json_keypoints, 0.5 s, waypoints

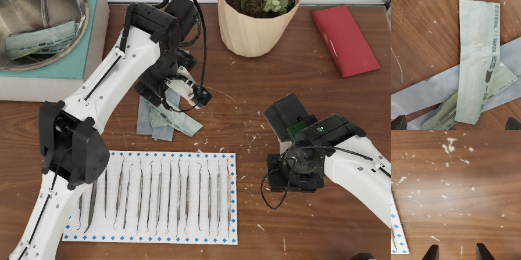R 205 -198 88, -1 1 -100, -3 -100 0, 36. L 434 48 85, 6 -4 -100, -78 63 -7, 91. Camera -2 -1 850, 40 -1 -92, -1 -100 1
{"right": {"points": [206.0, -199.0, 207.7, 205.7, -170.6, 87.8, 204.1, -226.1, 87.6]}, "left": {"points": [427.0, 52.8, 205.2, 390.8, 82.5, 81.6, 476.9, 13.2, 89.3]}}

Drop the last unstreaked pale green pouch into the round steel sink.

{"right": {"points": [205.6, -199.1, 207.9, 205.6, -170.5, 88.1, 203.7, -226.1, 87.7]}, "left": {"points": [424.6, 48.5, 182.8, 381.2, 84.9, 63.3, 467.2, 14.4, 62.3]}}
